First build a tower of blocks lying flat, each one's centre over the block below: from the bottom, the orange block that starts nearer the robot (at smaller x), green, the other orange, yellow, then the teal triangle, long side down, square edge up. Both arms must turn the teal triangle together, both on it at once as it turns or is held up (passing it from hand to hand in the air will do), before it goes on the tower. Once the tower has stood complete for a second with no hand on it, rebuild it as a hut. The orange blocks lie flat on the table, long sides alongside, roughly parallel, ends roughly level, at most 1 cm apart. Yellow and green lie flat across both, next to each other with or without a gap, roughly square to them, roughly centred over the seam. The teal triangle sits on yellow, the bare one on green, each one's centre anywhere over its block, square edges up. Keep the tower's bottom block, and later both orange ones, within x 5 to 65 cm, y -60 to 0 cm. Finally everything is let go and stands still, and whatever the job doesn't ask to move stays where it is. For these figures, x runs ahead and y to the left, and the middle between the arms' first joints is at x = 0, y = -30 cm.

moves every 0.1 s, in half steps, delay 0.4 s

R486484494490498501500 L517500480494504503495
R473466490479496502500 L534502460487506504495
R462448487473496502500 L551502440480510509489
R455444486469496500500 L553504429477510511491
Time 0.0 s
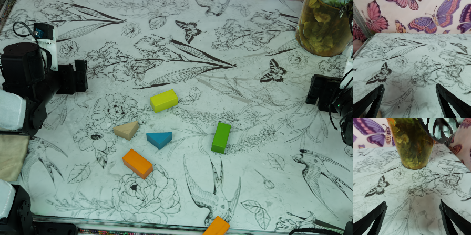C557 R590662381512547587599503484096 L436659393508544590600500491096

R460474475462500502500 L539516432475506511495
R464498465456502502493 L535528425470504513490
R466498461456502502493 L534532423466502514491
R463486463459502502500 L539528418466504514495
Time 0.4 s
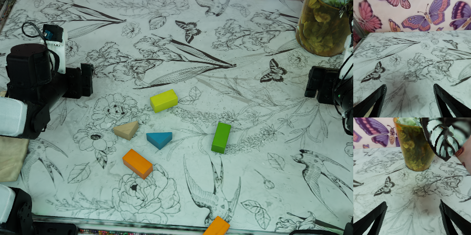C557 R585652382509552585599502488096 L445656387514547587599502483083

R463474466463502500500 L538522419468502516490
R462472468466502500500 L536512423470502516490
R463478463465502499500 L538504428470502516495
R463484463463502500500 L536500429473500516491
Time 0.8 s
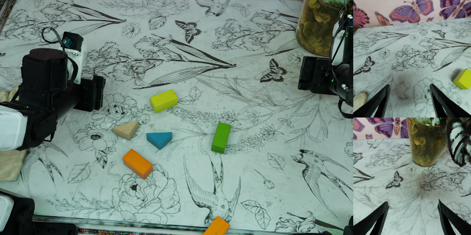C557 R578650379506568573600501491090 L454658375518558580597504475074

R463490463462502499500 L535502428473500516491
R463490463465502499500 L532502428473498516495
R463490463466502497500 L531500429475498517500
R464488465466502497500 L532500431475498517500
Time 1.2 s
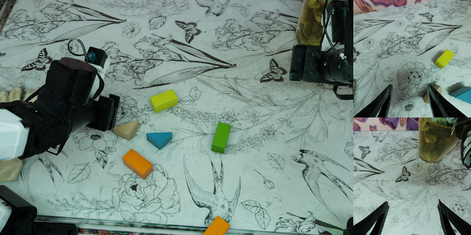C557 R571644377504575566600501493090 L463659365520568570594506467062

R466488466467502499500 L532502431473498519500
R469490469469504497500 L531504429475498520500
R469492466470502499500 L532500431476500519500
R467492468470502499500 L531500432477500517500
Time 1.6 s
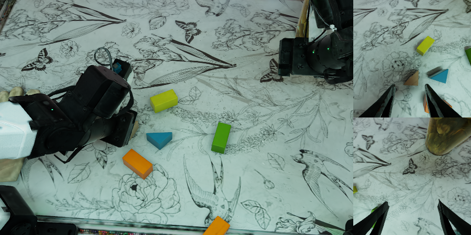C557 R562640373502585552600500495090 L474658351520579558591507459056

R470492468473502499500 L531498432477500517500
R469492469473500499500 L534498429477502517500
R469494469475500500500 L538500428475502517500
R470496470476500499500 L538502425475504517500
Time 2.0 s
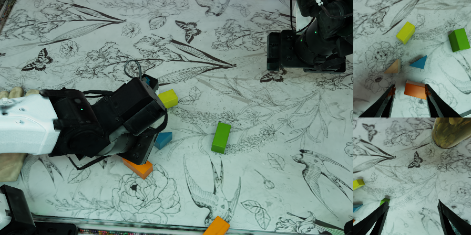C557 R557638371502590543600500495090 L482659341518586548588507453056

R473498470477500500500 L536502426473504519500
R476498473479500499500 L536502423473506519500
R479498476480500500500 L536502423472506517500
R480498477483500500500 L536502423473506519500
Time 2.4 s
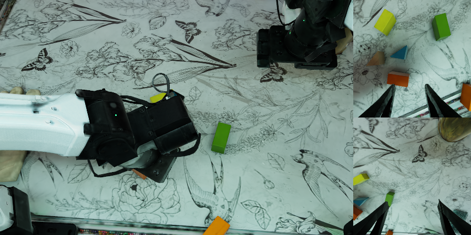C557 R551636369502595533600499497090 L492658329515592536585508447056

R482500479483500500500 L536502423473506519500
R483500480486500500500 L535504422472508520500
R486500483487500499500 L532506425475508520500
R489500483489500500500 L525506432476506519500
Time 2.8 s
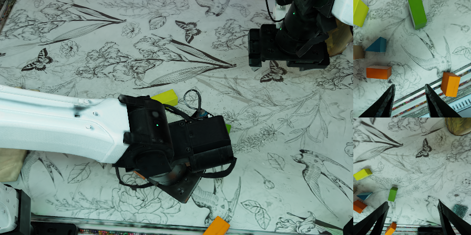C557 R548636367502597526600499497090 L502658318512596524581505441056

R490500484490500499500 L515506445480504517500
R491500486492502500500 L507504456483504517500
R491500489492500500500 L503504463486502517500
R493500490493500499500 L501506467487502516500
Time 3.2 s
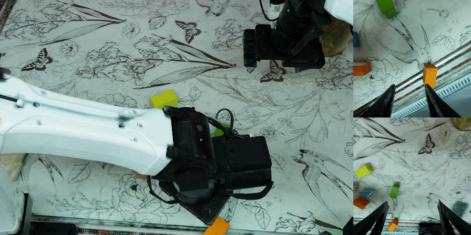C557 R546635366501598522600499498090 L511659307508599512577501436056

R494498492493500499500 L497506472490502516500
R493500490493500499500 L493506476492502514500
R494500492494500500500 L493504479493502513500
R494500492 L494502480494502511500
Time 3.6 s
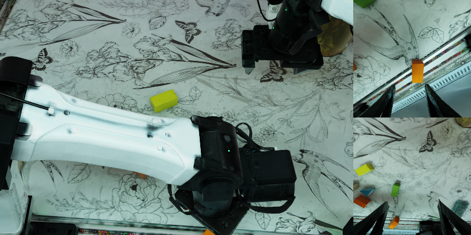C557 R545635365501598520600499498090 L516660301505600505575499434056

R499500493 L496502482494502511500
R499500496 L494502483494502511500
L491504489496500513500
L487502493497500511500
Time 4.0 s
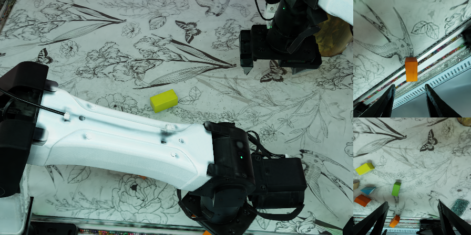C557 R544635364501598518600499498090 L517660298504600501574498433056

L486502494497500511500
L484500496499500510500
L484500496499500510500
L484500496500500511500
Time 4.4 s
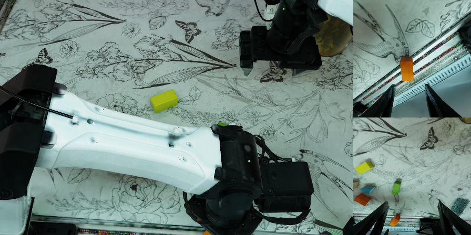C557 R544636364501598517600499498090 L519661296503600499574497432056

L486502497500500508500
L489502497500500506500
L492502500
L494502500
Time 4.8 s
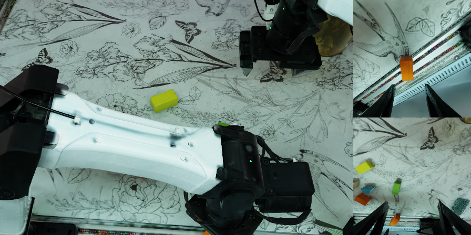C557 R544635364501598517600499498089 L518660296501600499574498432056

hold
hold
hold
L499530507500496500500
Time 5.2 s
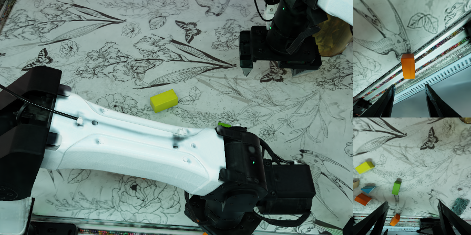C557 R544635364501598517600499498089 L517661296499600499573500432056

L500560514500494500500
L501562516500494500500
L510558513
L517548511500496494500
L517540511501496493500
L513536510500496494500
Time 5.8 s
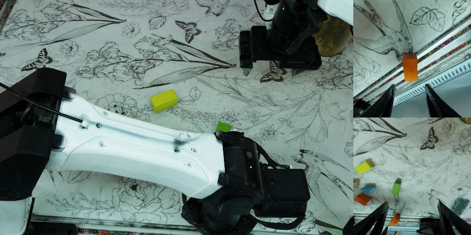C557 R544635364501598517600499498089 L515667296496600499574502433056

L510524510500496494491
L510514510500498494491
L510510510500498497495
L507508510
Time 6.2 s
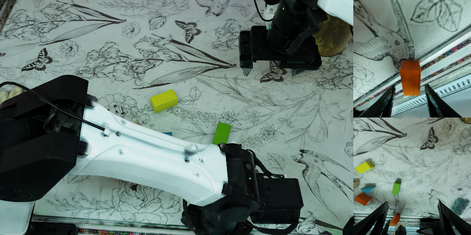C557 R544635364501598517600499498089 L515673296496600499574502433056

L506508508
L507504510
L506504508500498497486
L504504504500498497486
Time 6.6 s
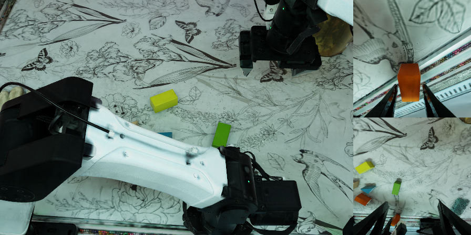C557 R544635364501598517600499498089 L516674296497600499574501433047

L503502500500500497460
L500502500500500500466
L499482501500496500471
L501460504500490500471
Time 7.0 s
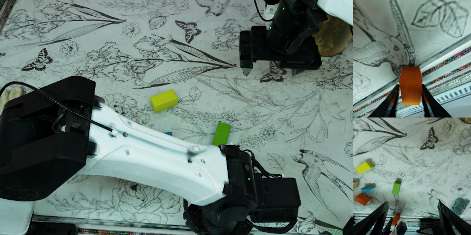C557 R544635364501598517600499498089 L517674297498600499575500434034

L507454516500474500471
L516448527500462500490
L519454535500452500490
L516464538501448501490
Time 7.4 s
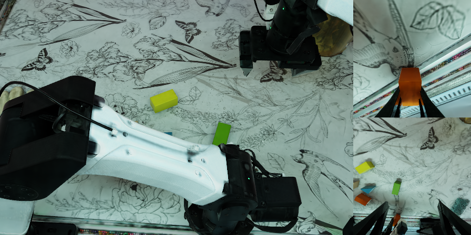C557 R544635364501598517600499498089 L517674297498600499576501435029

L511476537499446504490
L510484535500446506490
L513484538499446504490
L516484538500444503490
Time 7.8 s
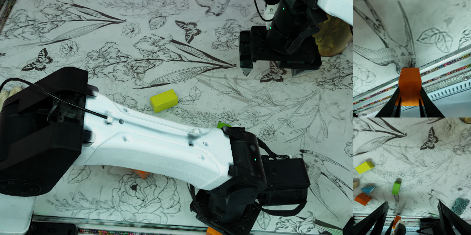C557 R544635364501598517600499498089 L521668303501600498587499451029

L516486538500444503490
L517488537500444503490
L509490523500460503490
L507490521500464503490
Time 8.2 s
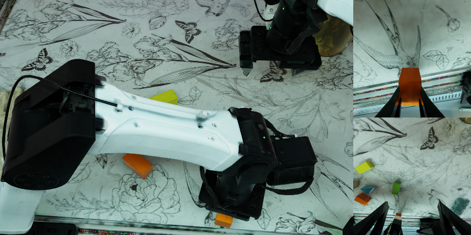C557 R544635364501598517600499498089 L524667309500600498597499476029

L506492520499466504490
L510492524500466503490
L504492518500474503490
L499494513500478503490
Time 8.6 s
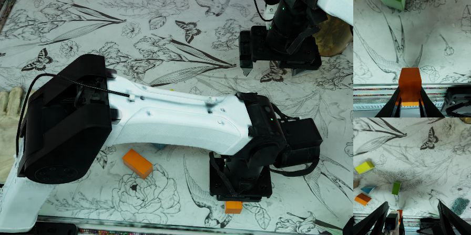C557 R544635364501598517600499498089 L527667314501600498600499496029

L501494510500478503490
L504496513500476503490
L507498516500476503490
L504498516500476503490
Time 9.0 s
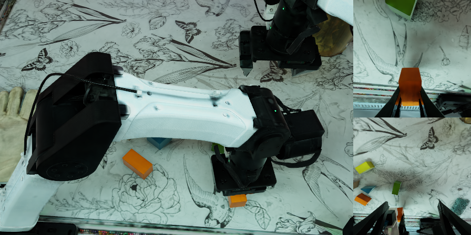C557 R544635364501598517600499498089 L529667317501600498599500511029

L501496510500484503490
L497492506500490503490
L497490503500494503490
L499490501
